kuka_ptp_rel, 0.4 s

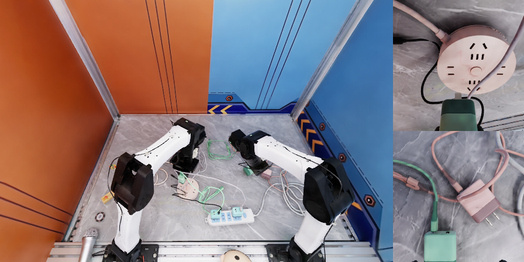R joints 29 107 81 -68 29 94, 328 -219 100, 20 -46 -87, -90 -43 2, 60. L joints -33 117 104 -91 3 -7, 271 116 121, -23 10 -97, -43 -90 0, 25. Camera -56 58 793, 65 0 -76, 0 -100 0

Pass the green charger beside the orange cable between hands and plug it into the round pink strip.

R: GRIP(60.2)
L: PTP_REL {A1 0.38, A2 -0.58, A3 -2.48, A4 1.90, A5 -0.11, A6 0.37}
L: GRIP(0.0)
